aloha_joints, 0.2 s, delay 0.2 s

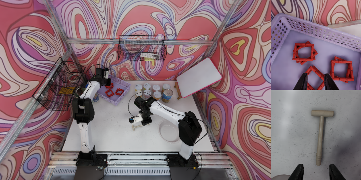R joints 45 106 83 -66 -6 -63, 237 -47 98, -4 10 -99, 95 30 -1, 37. L joints -3 127 112 -31 7 6, 594 259 155, 68 -14 -72, -19 -98 1, 27. Camera -101 17 896, 63 0 -78, 0 -100 1
[-0.051, 2.214, 1.951, -0.548, 0.117, 0.105, 0.29, 0.781, 1.842, 1.449, -1.144, -0.109, -1.104, 0.39]

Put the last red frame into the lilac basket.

[-0.046, 2.167, 1.931, -0.572, 0.118, 0.110, 0.30, 0.775, 1.814, 1.467, -1.176, -0.104, -1.118, 0.40]
